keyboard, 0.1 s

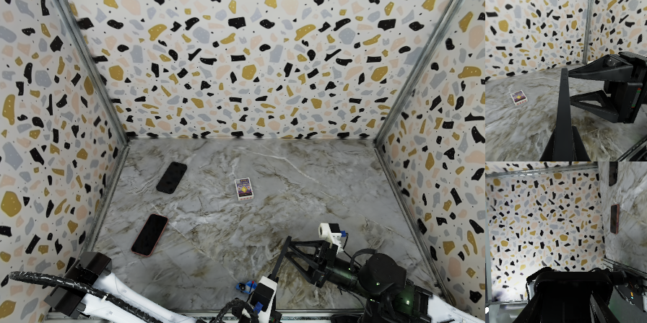R 128 621 257, -90 2 44, -2 100 -9, 46. L 72 617 185, 45 9 89, 89 -2 -45, 9. Camera 889, 1 76 65, 100 -1 0

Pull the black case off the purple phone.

R> r1 x1 L> x9
